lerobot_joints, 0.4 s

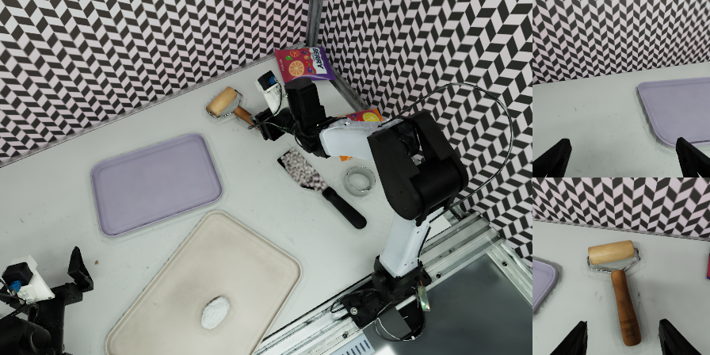R joints 0 103 55 17 -11 -6, 495 -269 101, 83 19 -52, 22 -98 -1, 62. L joints 3 90 13 69 16 3, 368 282 113, 96 -22 -15, -22 -98 -2, 93. Camera -3 -5 804, 42 -23 -88, -48 -87 -1
{"right_j1.pos": 0.0, "right_j2.pos": 102.5, "right_j3.pos": 54.8, "right_j4.pos": 16.7, "right_j5.pos": -11.2, "right_j6.pos": -6.0, "right_grip.pos": 67, "left_j1.pos": 3.4, "left_j2.pos": 89.7, "left_j3.pos": 12.8, "left_j4.pos": 69.1, "left_j5.pos": 15.9, "left_j6.pos": 3.2, "left_grip.pos": 100}

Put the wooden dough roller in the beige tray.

{"right_j1.pos": 1.1, "right_j2.pos": 114.0, "right_j3.pos": 76.9, "right_j4.pos": -7.6, "right_j5.pos": -12.7, "right_j6.pos": -11.0, "right_grip.pos": 57, "left_j1.pos": 3.4, "left_j2.pos": 89.7, "left_j3.pos": 12.8, "left_j4.pos": 69.1, "left_j5.pos": 15.9, "left_j6.pos": 3.2, "left_grip.pos": 100}
